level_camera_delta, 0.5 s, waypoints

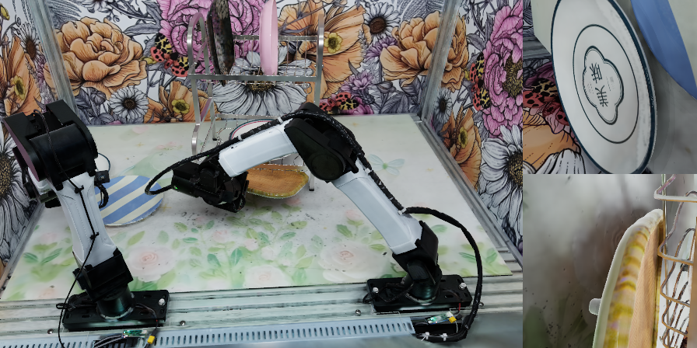R -58 707 875, 26 56 78, 25 -82 51, 11. L -497 685 869, -21 57 79, 15 82 -55, 26. Camera 763, -1 61 80, 100 1 0

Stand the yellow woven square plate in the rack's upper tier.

R482500430489498503489 L500500500500500500501
